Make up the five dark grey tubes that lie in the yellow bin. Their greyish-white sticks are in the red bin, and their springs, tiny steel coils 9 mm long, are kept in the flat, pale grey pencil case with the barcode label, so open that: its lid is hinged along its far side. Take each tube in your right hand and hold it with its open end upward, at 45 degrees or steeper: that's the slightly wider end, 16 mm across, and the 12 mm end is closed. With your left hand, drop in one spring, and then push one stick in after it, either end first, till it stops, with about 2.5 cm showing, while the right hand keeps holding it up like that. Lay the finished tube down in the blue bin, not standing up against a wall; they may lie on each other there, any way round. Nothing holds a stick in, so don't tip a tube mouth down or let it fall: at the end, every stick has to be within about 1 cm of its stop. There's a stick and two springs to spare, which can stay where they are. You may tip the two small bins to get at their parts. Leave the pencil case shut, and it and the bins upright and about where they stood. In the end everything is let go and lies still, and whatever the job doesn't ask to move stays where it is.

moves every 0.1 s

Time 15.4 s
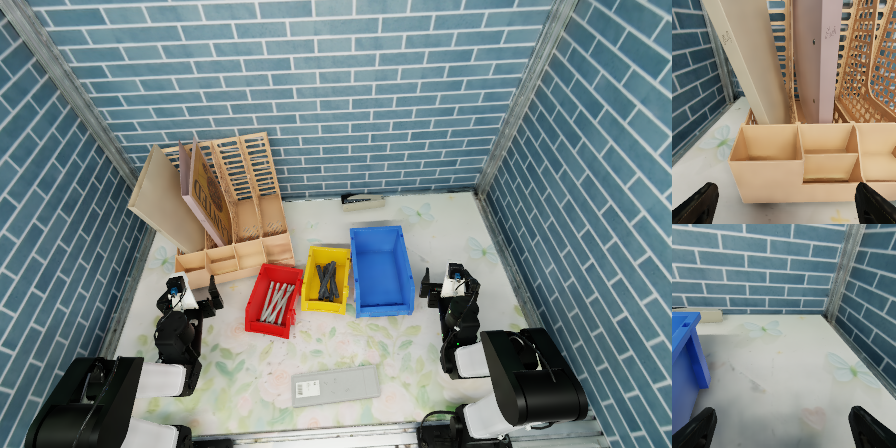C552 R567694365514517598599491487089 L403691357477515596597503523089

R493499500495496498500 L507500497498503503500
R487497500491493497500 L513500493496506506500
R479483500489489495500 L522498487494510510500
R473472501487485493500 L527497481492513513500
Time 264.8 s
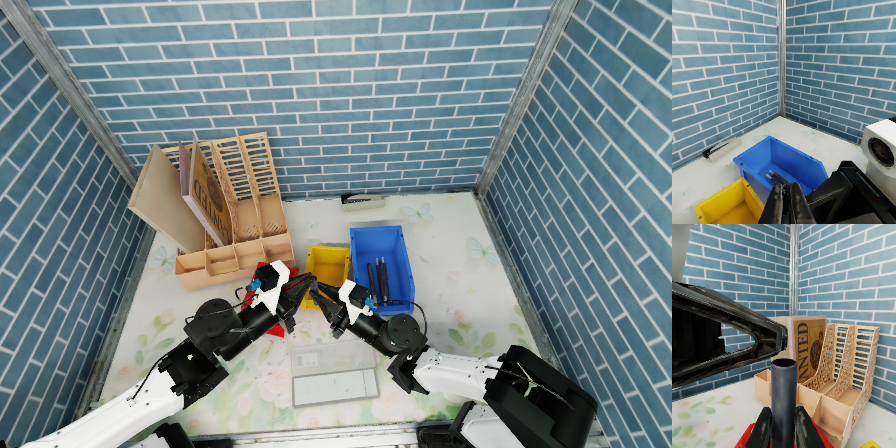C552 R483655333419476553555500584014 L484643333574502568568501426003

L501502502
L501502503501500499500
L501504503
L501504502
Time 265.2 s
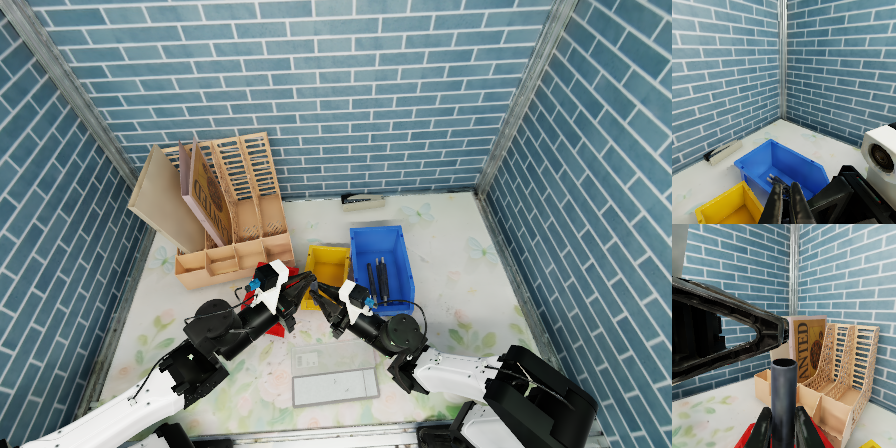C552 R483655333419476553555500584014 L484642333573501568568501427003

L501504502
L501504501
L501504501500500500517
L501504501500500500517
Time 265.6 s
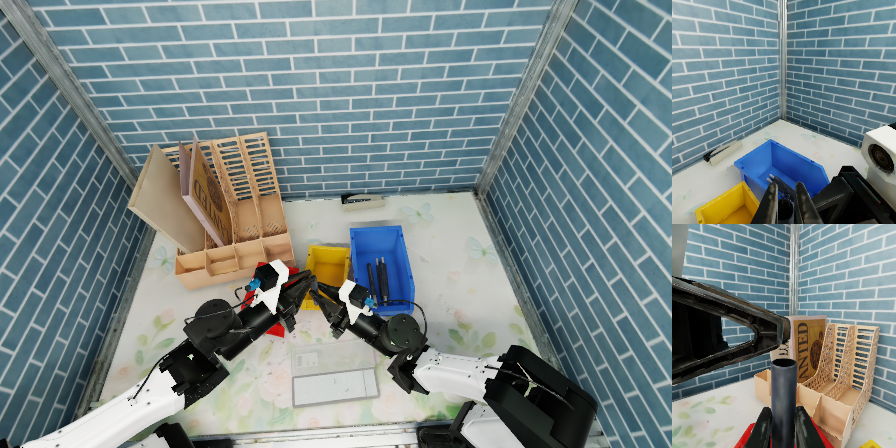C552 R483655333419476553555500584014 L484642333573500568568501427014

L501504501500500500510
L500505501
L500504501
L500503500
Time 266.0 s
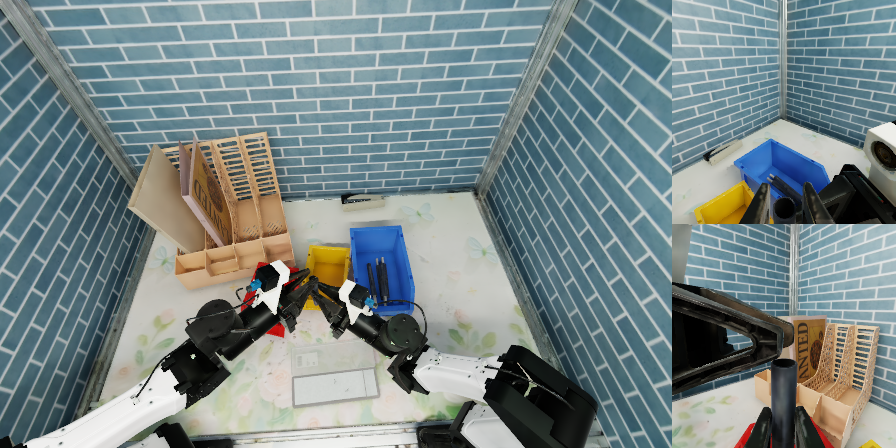C552 R483655333419476553555500584014 L484643333573500568568501427019

L497494498501500499500
L494488495502500498500
L490487493501500499500
L487488492500501500500
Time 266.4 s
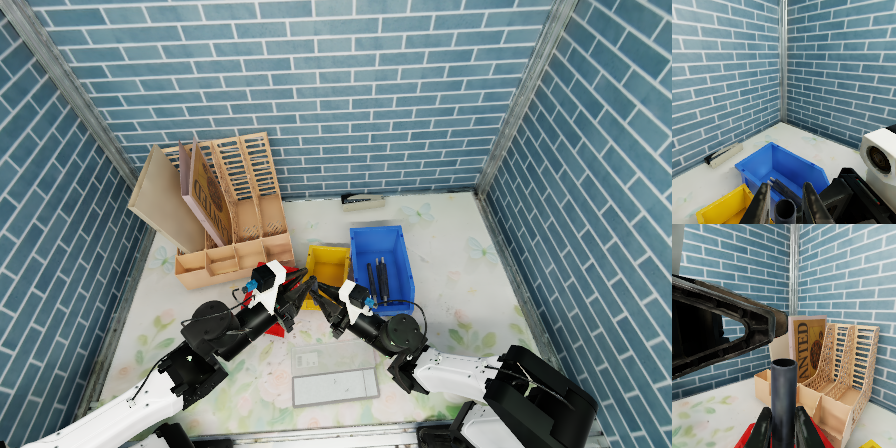C552 R483655333419476553555500584014 L483641333573498568568501427019

L479498495496501504500
L474508497491501507500
L470520503486499510500
L471527505483498512500
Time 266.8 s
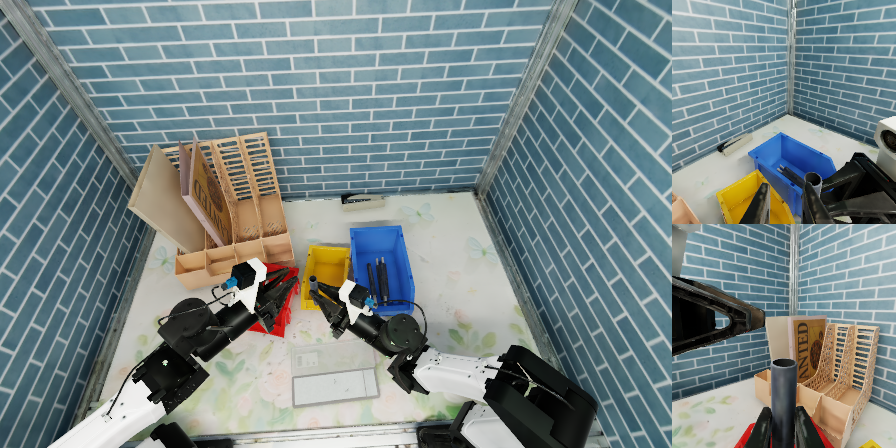C552 R483655333419476553555500584014 L473642334571506570571500429019

L480524504484499510500
L484528505483499511500
L484530506483498511500
L485527507484498510500
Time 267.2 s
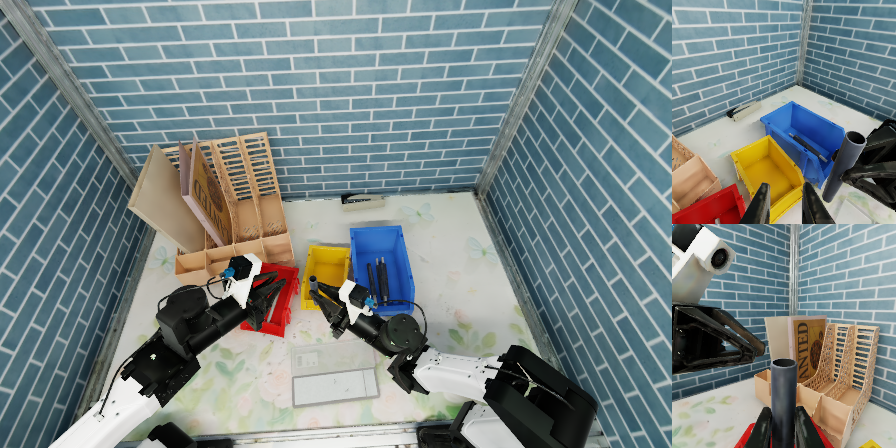C552 R483655333419476553555500584014 L466651337566524571574496433019

L485531508483497511500
L484533508482496511500
L488523504486497509500
L486524507485495510500
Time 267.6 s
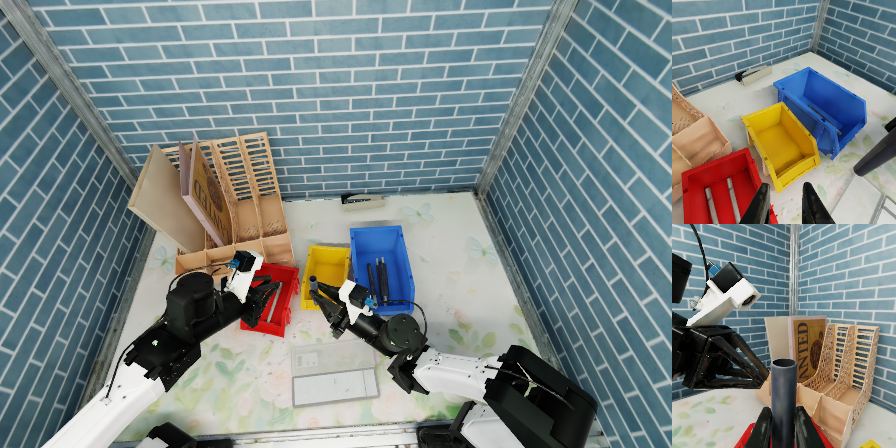C552 R483655333419476553555500584014 L461662340559542568578492438019

L484525509484492511500
L482528514482489512500
L481532513480488513500
L482531511479488513500
